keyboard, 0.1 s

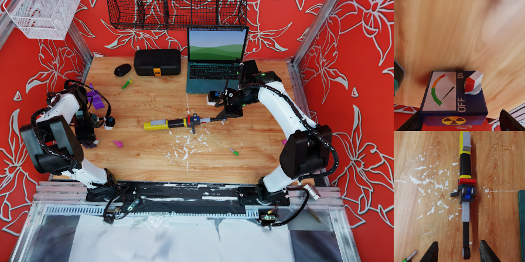R 90 687 442, -62 79 6, -8 -13 99, 43. L -460 800 386, -24 96 -12, 36 -3 -93, 81. Camera 869, 1 89 46, 100 -1 0

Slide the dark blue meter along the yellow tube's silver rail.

L> a1 f4
